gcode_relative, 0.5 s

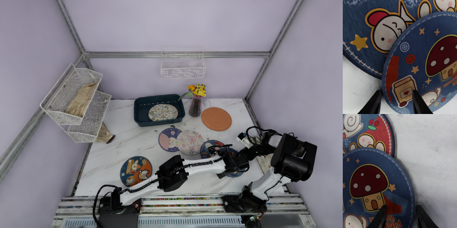R 256 -361 20, 21 46 -86, 55 -79 -29, 39. L 171 -236 20, 29 -20 -93, 42 -85 31, 39. Camera -131 58 877, 64 -1 -77, -2 -100 0

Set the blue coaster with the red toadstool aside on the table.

T1 G91 G1 X-0.1 Y0.9 Z3.3 A3.3 B2.1 C0.3 S47.9
T2 G91 G1 X3.6 Y3.3 Z11.0 A-17.5 B-8.2 C1.6 S30.3
